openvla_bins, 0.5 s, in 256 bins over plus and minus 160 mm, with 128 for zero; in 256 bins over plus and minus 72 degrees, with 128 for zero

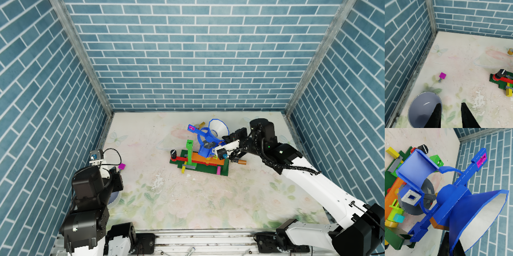R 132 43 768, -61 -15 78, -22 -91 -34, 5. L -287 148 666, -18 -31 93, 98 -17 14, 26. Camera 903, 1 -64 -77

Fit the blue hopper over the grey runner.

130 129 129 128 128 128 0 128 128 128 128 128 128 69
